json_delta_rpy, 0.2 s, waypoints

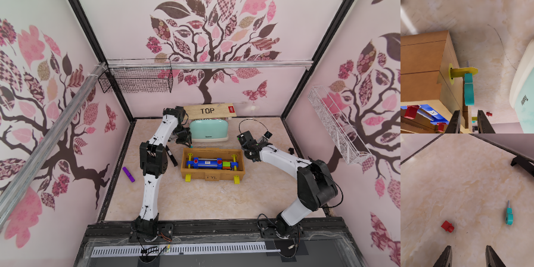R 377 -262 131, 56 -52 -64, -73 -67 -10, 35. L 427 129 120, -7 -37 -92, 98 -19 1, 17. Camera -128 71 888, 64 -1 -77, -2 -100 -1

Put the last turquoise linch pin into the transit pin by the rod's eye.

{"right": {"position": {"x": -19.8, "y": -53.7, "z": -43.9}, "rotation": {"roll": -6.2, "pitch": 0.1, "yaw": -9.6}}, "left": {"position": {"x": 0.4, "y": -0.2, "z": 0.0}, "rotation": {"roll": 0.3, "pitch": 0.0, "yaw": -0.3}, "grip": 0.18}}
